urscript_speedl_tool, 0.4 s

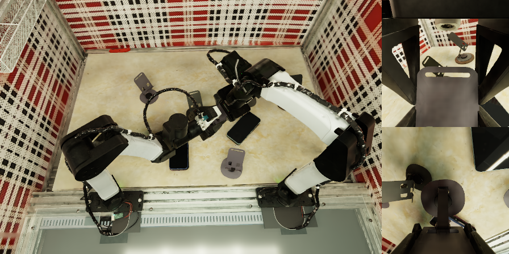R 105 644 407, -23 95 19, 52 29 -80, 58. L 85 668 404, 82 10 57, 52 30 -80, 58. Camera 829, -1 88 47, 100 2 0

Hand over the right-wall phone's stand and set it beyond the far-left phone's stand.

speedl(in_tool([0.000, 0.000, 0.000, 0.01, 0.00, 0.00]), a=5) # right
rq_move(188) # right
speedl(in_tool([0.000, -0.002, 0.001, 0.00, 0.01, -0.01]), a=5) # left
rq_move(207) # left
